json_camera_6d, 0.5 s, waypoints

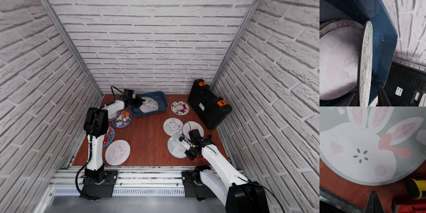R 209 333 717, -8 57 82, 77 -49 41, 0. L -147 -44 927, 62 -4 78, 45 -80 -39, 24. Camera 804, 1 -63 -78
{"right": {"position": [0.209, 0.333, 0.717], "rotation": [-0.638, -0.658, 0.400, 0.767, -0.491, 0.414], "gripper": 0.000}, "left": {"position": [-0.147, -0.044, 0.927], "rotation": [-0.644, -0.595, 0.481, 0.446, -0.803, -0.395], "gripper": 0.024}}

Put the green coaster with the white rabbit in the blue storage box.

{"right": {"position": [0.210, 0.334, 0.717], "rotation": [-0.640, -0.654, 0.404, 0.765, -0.495, 0.412], "gripper": 0.000}, "left": {"position": [-0.161, -0.007, 0.955], "rotation": [-0.640, -0.592, 0.489, 0.571, -0.793, -0.213], "gripper": 0.026}}
